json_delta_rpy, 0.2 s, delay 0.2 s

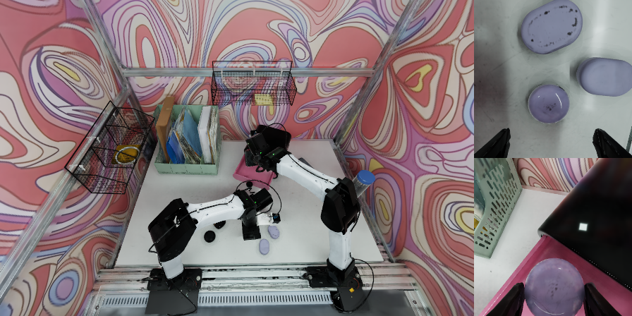R 460 -14 197, 71 14 -69, 18 -98 -1, 51. L 172 -1 65, 0 -19 -98, -100 -3 1, 74. Camera -127 67 881, 64 -1 -77, -1 -100 0

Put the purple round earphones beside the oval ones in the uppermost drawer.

{"right": {"position": {"x": 0.4, "y": 0.2, "z": -0.6}, "grip": 0.36}}
